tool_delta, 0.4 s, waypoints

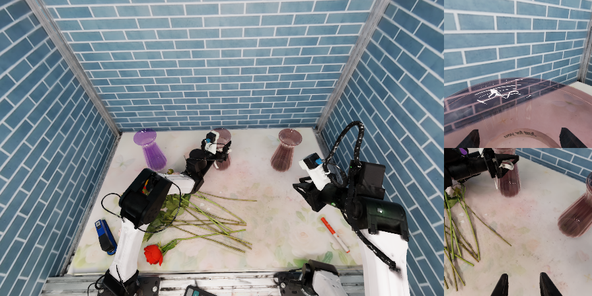R 232 555 302, -46 61 64, 81 -1 59, 27. L -13 673 590, 52 -5 86, 86 0 -52, 71. Camera 846, -1 78 63, 100 2 0

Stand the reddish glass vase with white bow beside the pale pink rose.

R500500500500500500499 L493497500501497500459
